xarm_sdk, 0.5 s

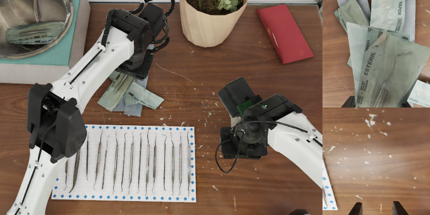R 205 -198 88, -1 0 -100, -3 -100 0, 35. L 439 77 86, 18 16 -97, -27 -94 -21, 47. Camera -2 -1 850, 40 -1 -92, -1 -100 1
right.set_servo_cartesian([204.9, -198.4, 87.7, -179.7, 0.5, -1.6])
right.set_gripper_position(325)
left.set_servo_cartesian([439.5, 76.7, 85.7, -167.8, -6.9, -17.7])
left.set_gripper_position(435)

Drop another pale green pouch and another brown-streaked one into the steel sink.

right.set_servo_cartesian([204.9, -198.5, 88.0, -179.8, 0.6, -1.6])
right.set_gripper_position(328)
left.set_servo_cartesian([444.1, 85.9, 159.8, -151.7, -7.3, -42.6])
left.set_gripper_position(24)
